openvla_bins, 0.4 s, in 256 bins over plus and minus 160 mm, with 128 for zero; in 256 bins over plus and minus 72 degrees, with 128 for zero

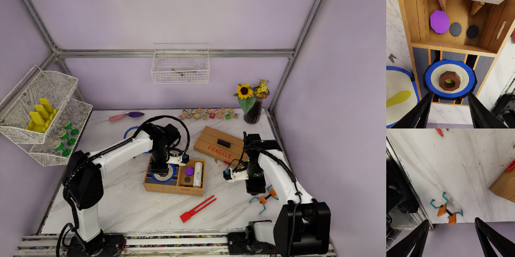R 239 225 784, 12 67 74, 5 -74 67, 80. L -133 170 843, -1 61 79, 1 79 -61, 60. Camera 881, 0 -63 -77

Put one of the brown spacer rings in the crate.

180 141 126 143 151 191 243 126 130 131 128 128 128 169
